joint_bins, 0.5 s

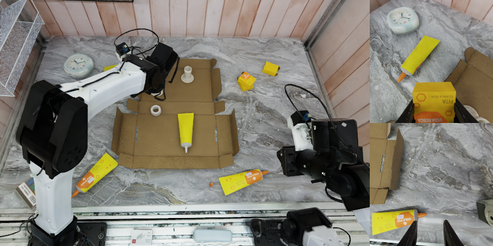R joints 7 41 40 -58 2 1, 189 -284 139, 50 4 -87, 9 -100 1, 34. L joints -32 123 95 -42 -45 -62, 467 159 98, 57 48 -66, 64 -77 -1, 42. Camera -5 8 702, 45 -3 -89, -2 -100 3

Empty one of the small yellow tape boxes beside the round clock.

176 155 133 148 150 167 178 154 117 122 131 161 160 112
